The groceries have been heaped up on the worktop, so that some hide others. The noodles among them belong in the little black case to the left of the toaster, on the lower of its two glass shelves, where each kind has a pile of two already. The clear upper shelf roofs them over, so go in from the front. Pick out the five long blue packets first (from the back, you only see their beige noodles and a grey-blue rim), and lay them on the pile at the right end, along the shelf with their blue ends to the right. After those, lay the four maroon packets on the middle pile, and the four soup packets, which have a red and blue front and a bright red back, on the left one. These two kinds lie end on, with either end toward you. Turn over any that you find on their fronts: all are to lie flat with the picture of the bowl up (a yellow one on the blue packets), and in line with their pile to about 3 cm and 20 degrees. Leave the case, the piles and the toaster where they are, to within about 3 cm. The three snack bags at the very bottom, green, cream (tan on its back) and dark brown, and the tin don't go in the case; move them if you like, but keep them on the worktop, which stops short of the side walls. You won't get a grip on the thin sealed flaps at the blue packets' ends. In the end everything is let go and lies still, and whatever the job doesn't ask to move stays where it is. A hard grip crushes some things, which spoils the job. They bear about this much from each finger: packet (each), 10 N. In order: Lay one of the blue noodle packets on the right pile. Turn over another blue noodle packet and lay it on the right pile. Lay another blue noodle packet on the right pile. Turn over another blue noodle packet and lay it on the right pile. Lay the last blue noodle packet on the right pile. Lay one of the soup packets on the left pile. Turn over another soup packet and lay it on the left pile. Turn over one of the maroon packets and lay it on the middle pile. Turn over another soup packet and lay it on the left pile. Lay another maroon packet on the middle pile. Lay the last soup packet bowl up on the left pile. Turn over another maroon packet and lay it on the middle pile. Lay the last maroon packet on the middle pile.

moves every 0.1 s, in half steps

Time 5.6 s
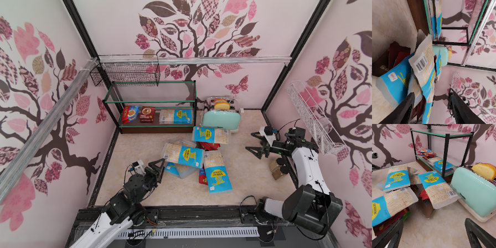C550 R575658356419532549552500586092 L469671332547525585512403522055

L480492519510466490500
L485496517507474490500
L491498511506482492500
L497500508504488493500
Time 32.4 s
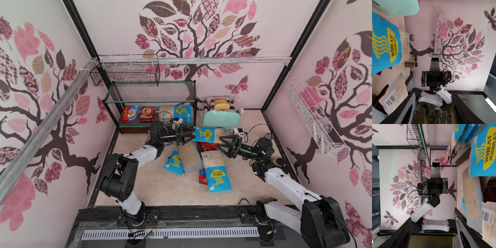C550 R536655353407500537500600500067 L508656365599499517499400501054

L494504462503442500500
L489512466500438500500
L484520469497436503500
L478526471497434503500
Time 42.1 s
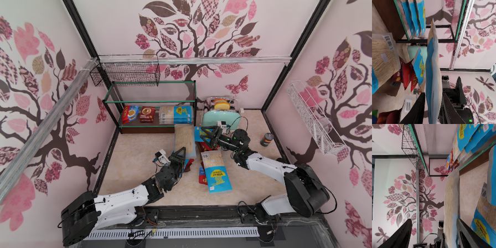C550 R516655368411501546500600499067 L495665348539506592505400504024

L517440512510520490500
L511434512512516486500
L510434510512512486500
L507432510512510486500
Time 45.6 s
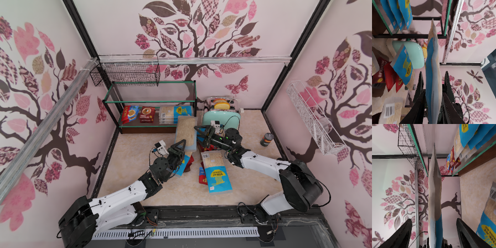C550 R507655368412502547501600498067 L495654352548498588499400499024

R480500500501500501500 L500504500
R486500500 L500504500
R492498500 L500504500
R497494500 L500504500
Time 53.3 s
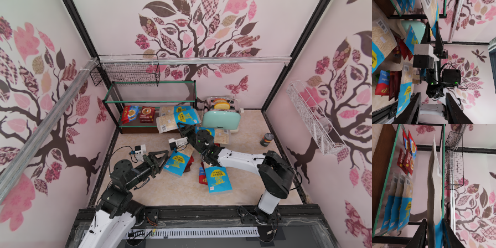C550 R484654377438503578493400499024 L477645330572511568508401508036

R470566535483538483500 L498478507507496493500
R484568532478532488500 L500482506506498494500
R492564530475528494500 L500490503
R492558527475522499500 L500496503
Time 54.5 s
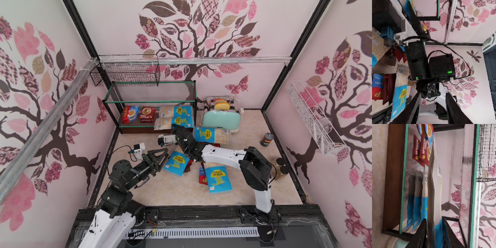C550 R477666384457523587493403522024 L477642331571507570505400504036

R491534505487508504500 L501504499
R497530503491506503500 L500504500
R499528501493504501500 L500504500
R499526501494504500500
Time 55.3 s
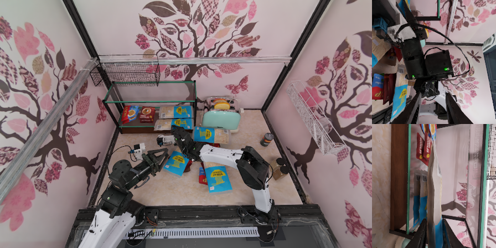C550 R476670385460527588496404528024 L477642331571507570505400505036

R499504499
hold
R500496500
R499496501
R499496501
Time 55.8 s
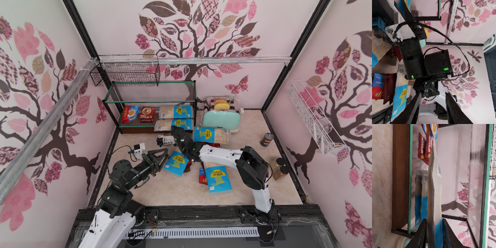C550 R476671385460527588496404528024 L477642331571507570506400505036

R499496501
hold
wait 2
R498500530499496499500
R496498559499494499500
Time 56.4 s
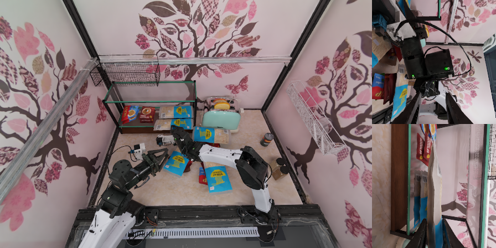C550 R475670386459526587497404528024 L477642331571507570506400505036

R493500559497492497500
R504500574497494497500
R507502577497496494500
R500502558497494494500
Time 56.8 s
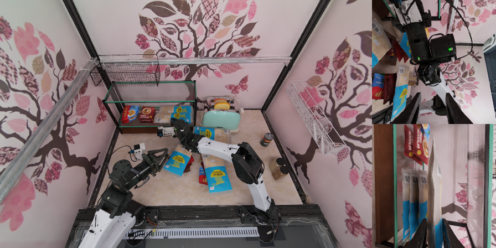C550 R475667398459525588499404527024 L477642331571507570506400505036

R501502562499494493500
R503502567497494491500
R502504557499494493500
R507508562497496491500
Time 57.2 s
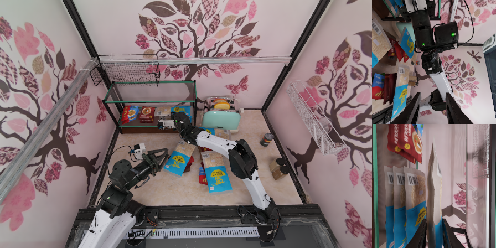C550 R475665408459525588500404527024 L477642331571507570506400505036

R507514560497496491500
R501512562496494493500
R502522551496494493500
R502530540495494491500
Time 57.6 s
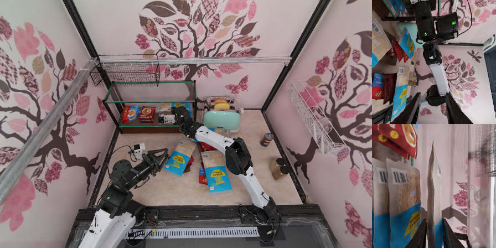C550 R475665417459524588500404527024 L477642331571507570506400505036

R501536530495494491500
R500534523496494493500
R501528521494494494500
R504522521496496496500
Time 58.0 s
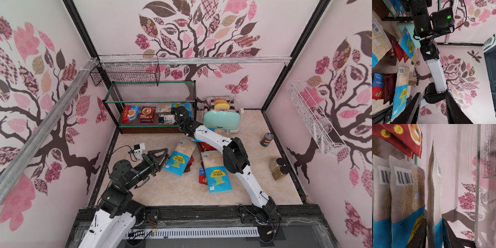C550 R474669420459527587498404529024 L477642331571507570506400505036

R504512518
R505514514
R504520513
R503524514
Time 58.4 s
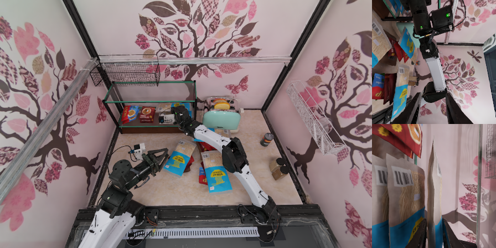C550 R473670422459527587498404529024 L477642331571507570506400505036

R504520513
R505514511
R507508510
R508508509
R508508509
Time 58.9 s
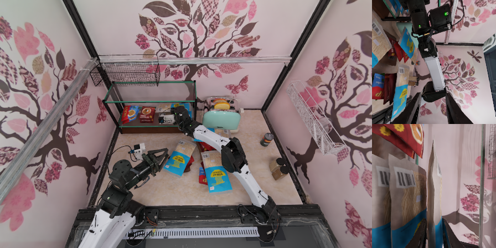C550 R473671422458527587497404529024 L477642331571507570506400505036

R508508509
R507508507
R504508504
R500508500
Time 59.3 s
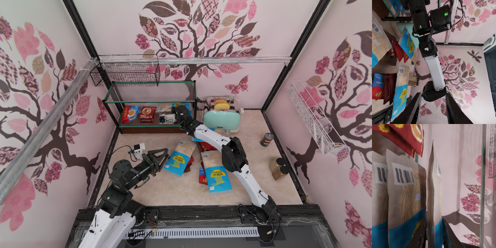C550 R474671423458528586497404529024 L477642331571507570506400505036

R499508499
R500508500
R500508500
R500508500
R500506500
R500506500
R500506500
R500506500
R500506500
R500506500
R500504500
R500504500
R499504499
R500510497499500499516 L521514499504494496518
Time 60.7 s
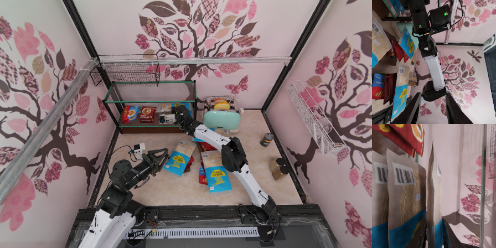C550 R474672423458528586497404529027 L477643331571507570506400505040

R501514499499500499516 L544528500510490493518
R508496476503504500510 L561538489510494490510
R514474451507508504500 L547520491510492485500
R521446430511510509500 L540502495510492482500
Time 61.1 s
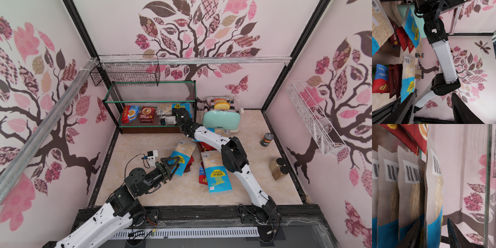C550 R475675421459527587496404528040 L489654326577508564508400503054

R521434435508510509500 L524490502509490480500
R534434437504514507500 L531500492506496483500
R552434442501518504500 L536510482505500485500
R575434437496522501500 L547520471502506484500
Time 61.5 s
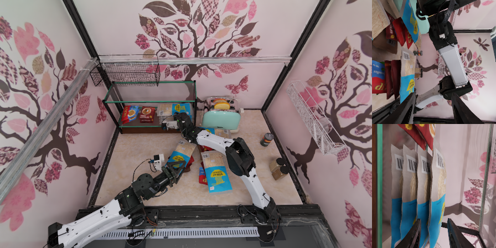C550 R480675412465531588493405530040 L497659323579505561506400501054

R565430449498520504500 L534512481500502486500
R566428451497520506500 L530510479500500486500
R572438451496522504500 L530508474500500483500
R585450447492524500500 L540522461502506484500
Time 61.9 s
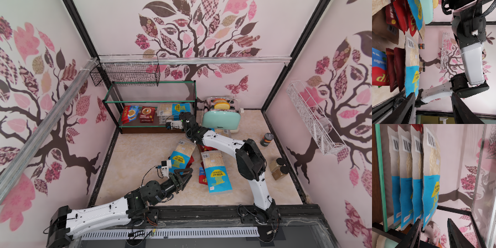C550 R490668407474533591495406533040 L504666317582505557506400501054

R569454453493520501500 L527516474500502486500
R572448459494522503500 L526510475500500486500
R579448461494524503500 L526506469500502483500
R590448458493526501500 L532518458499504484500
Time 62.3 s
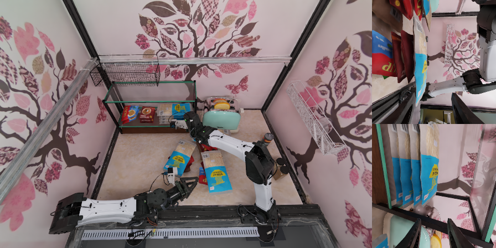C550 R499664402483537591496407537040 L510674310585507552508400500054

R579452464494522503500 L523516469497502489500
R581444466496522504500 L510492487497498486500
R588442471496524504500 L500466503498494480500
R600440471494528503500 L497464506498494480500
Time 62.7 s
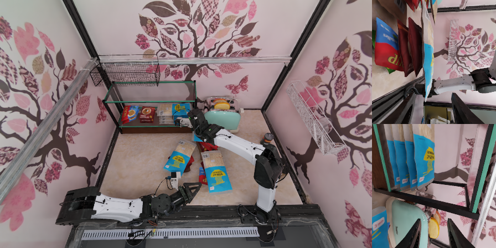C550 R509658399491540591499408540040 L512678307586507551508400500054

R585446474496524504500 L497476503497496486500
R585442474496524504500 L499484501497498491500
R588436474496526507500 L499490501496498493500
R598424472497528508500 L497494500
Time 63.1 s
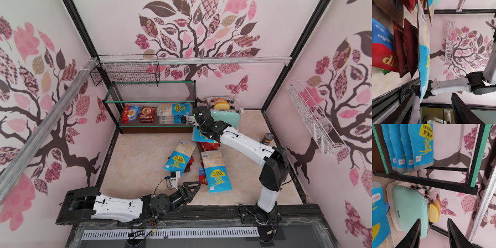C550 R519654398500544590501410544040 L512676308585504552504400501054

R580430473500522508500 L499494499
R581428472501524510500 L499496499
R583434474500524508500
R587434475498524507500
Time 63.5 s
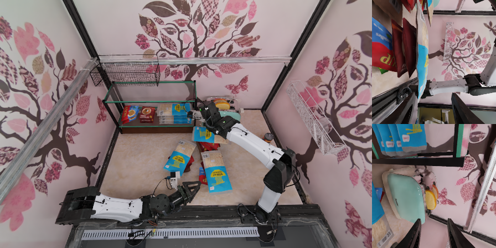C550 R529647397508546588507411545040 L512675308585503552502400502054

R581438475501522507500
R571438473501520507500
R560446473503518509500
R554448476503516509500
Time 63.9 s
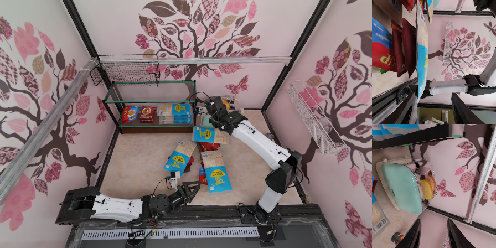C550 R536642396514547587511412546040 L512675308585503552502400502054

R551456479503516509500
R546456478504514507500
R543456478504512507500
R540458478504512507500
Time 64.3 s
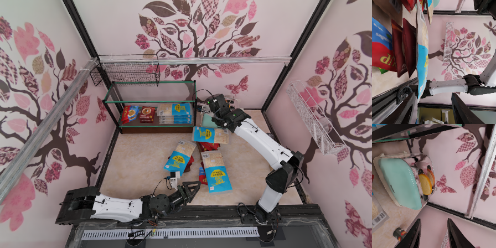C550 R540640396517549586514413547040 L512675308585503552502400502054

R539458480506512506500
R539458480507512507500
R533462480506510506500
R529464481506508506500
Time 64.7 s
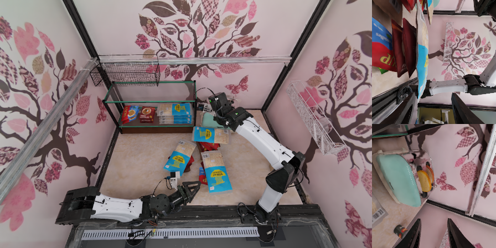C550 R543639396519549585515413547040 L512675308585503552502400502054

R526462481507508507500
R523466481507506507500
R522468482506506506500
R522468482506506506500
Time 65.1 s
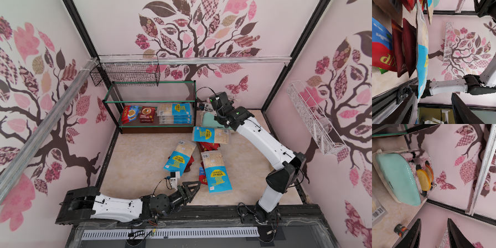C550 R543638395520549585516413547040 L512675308585503552502400502054

R519470485507506504500
R513476488507504504500
R507488493
hold
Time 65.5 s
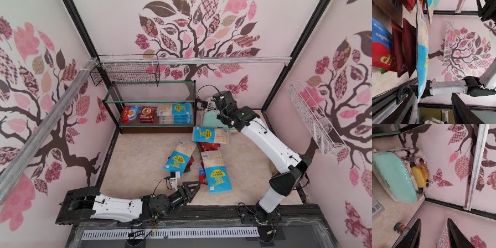C550 R546632393520547586520412543040 L512675308585503552502400502054

R496512504
R496514504
R496514504
R496512504
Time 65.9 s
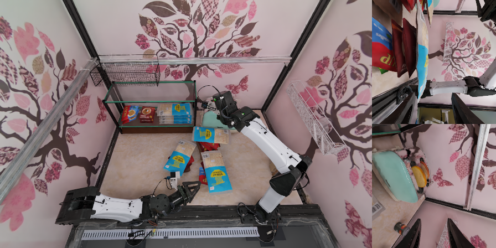C550 R546633393521547586520412543040 L512675308585503552502400502054

R496508504
R496504504
R496504504
R496504504
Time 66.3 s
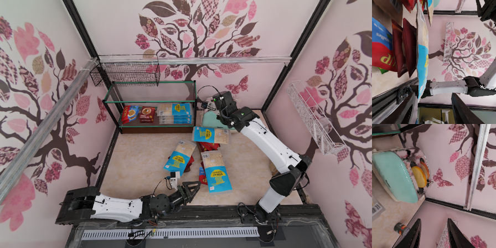C550 R546633393520547586520412543040 L512675308585503552502400502054

R497504503
R497506503
R497506503 L511516503500502506500
R497504503 L522534506496504510500
R499504501 L537538509496502510500
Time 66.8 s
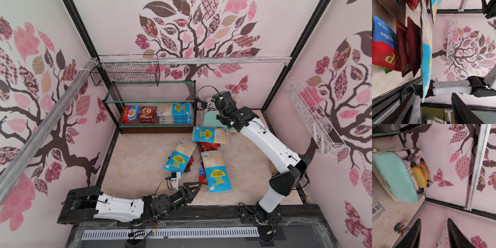C550 R546634393521547586520412543040 L513680308585508552508400503054

L545524512497500506500
L553492512497500494500
L559458515498498483500
L546454514499498482500
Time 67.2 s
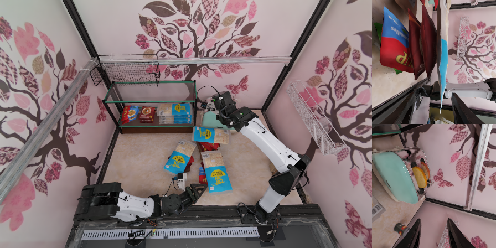C550 R546634393521547586520412543040 L519686308585516550516401504054

L539464512499498484500
L537474512499498487500
L538476514499498490500
L535474514499498490500
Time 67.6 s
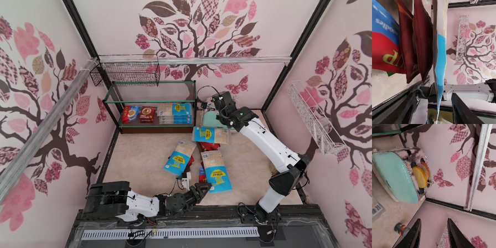C550 R546634393521547586520412543040 L525685309585514550515401504054

L529474513499496490500
L528480512497496491500
L527486510499496493500
L525486512499496493500
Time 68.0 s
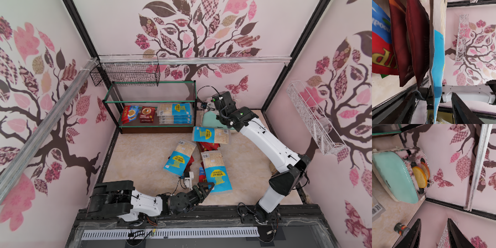C550 R546634393521547586519412544040 L528685309585514550515401504054

L522486512499496493500
L518482510497496491500
L513480510499496490500
L510480510499496490500
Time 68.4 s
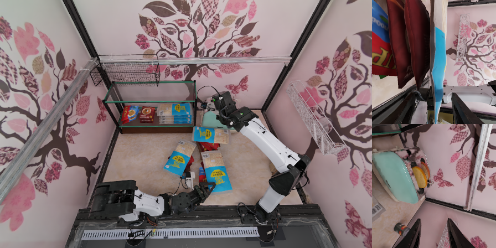C550 R546634393521547586519412544040 L529685310585515550515401504054

L510482510499496493500
L510484510499496493500
L508486509499496493500
L503492509499496496500
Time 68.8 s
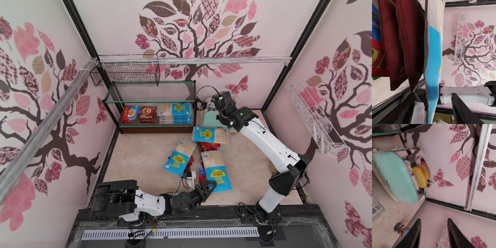C550 R546634393521547586519412544040 L530684310585513551512401504054

L501496507
L500496506
L500496503
hold
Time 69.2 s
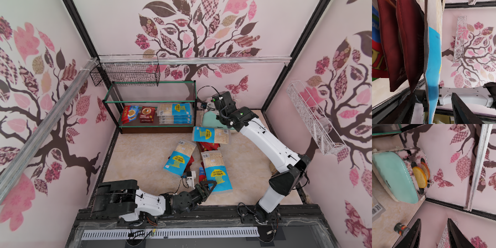C550 R545634393521547586519412544040 L530683311585512551512401505054

hold
hold
L500490500500500500468
L500482500500502500468
L500482500500502500482
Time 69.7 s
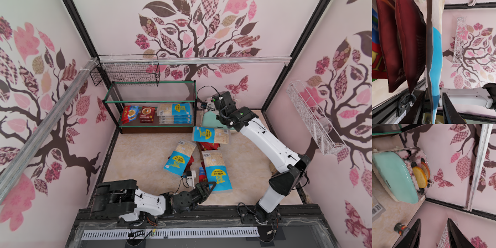C550 R545634393521547586519412544040 L530683311584513552512401505025

L500486497
L503486494
L503484494
L486462511501494510500
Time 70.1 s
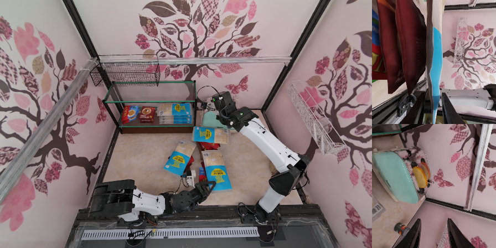C550 R546634393521547586519412544040 L530682311584514553514401505024

L467442529500484523500
L456418556502468517500
L452416574504458510500
L451464582503452514500
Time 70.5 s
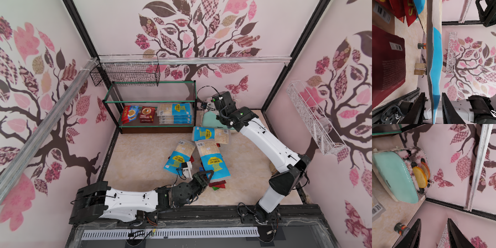C550 R546634393521547586519412544040 L526666320574514565513401506024

L449496585498452518500
L460502563497464514500
L463498563497464508500
L465498567496462507500
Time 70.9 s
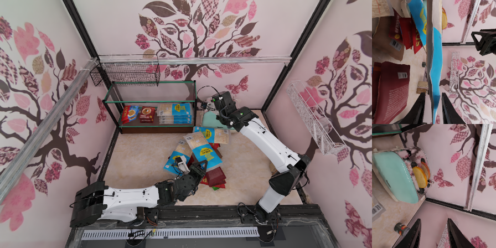C550 R546634393521547586519412544040 L519666332558519579517402511024

L470498556496468504500
L466496560497466503500
L463498563496464501500
L470498556496468501500
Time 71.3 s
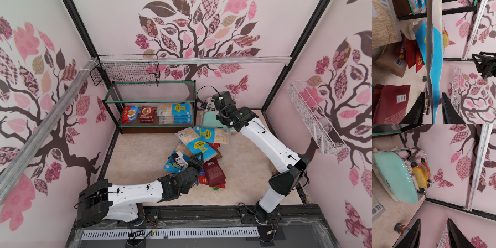C550 R546634393521547586519412544040 L514666343542522588516403516024

L468496562494466503500
L465494564496464504500
L468494556497468503500
L463496560496466504500
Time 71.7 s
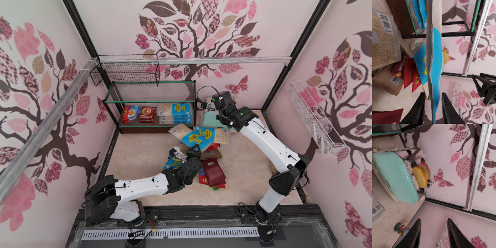C550 R546634393521547586519412544040 L510665353525524594513403521024

L462496564496464504500
L466494560497468506500
L463492563498466504500
L462490564497466506500
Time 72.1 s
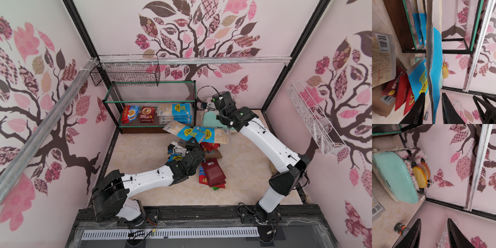C550 R546634393521547586519412544040 L505664364509525596510403524024

L468488562497468503500
L465488564497466503500
L465490561496468504500
L465492561496468504500
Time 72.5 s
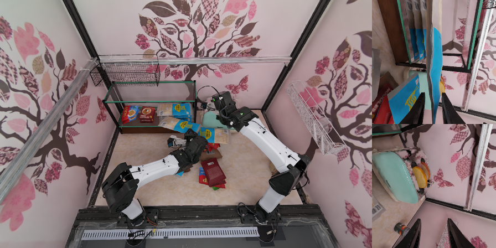C550 R546634393521547586519412544040 L501661376492526596504404526024

L472498538496478507500
L477498528497480506500
L481498524497484506500
L481494529497484503500
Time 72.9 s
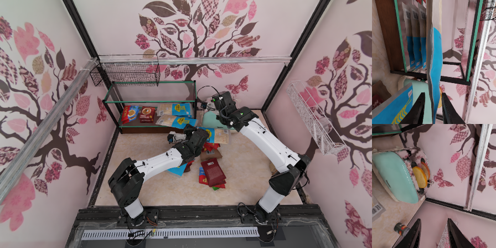C550 R546634393521547586519412544040 L498660382484526595501404527024

L480496528497484503500
L483498519497486506500
L487500515497488506500
L488502511497490506500
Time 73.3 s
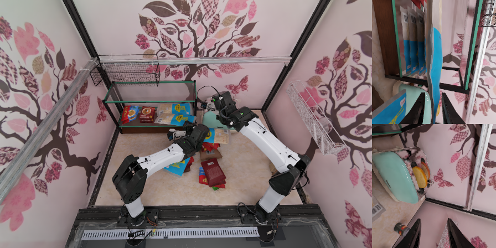C550 R546634393521547586519412544040 L497659386479527594498404527024

L487500512497490506500
L484498512497490506500
L487498510497490506500
L489502505497492506500
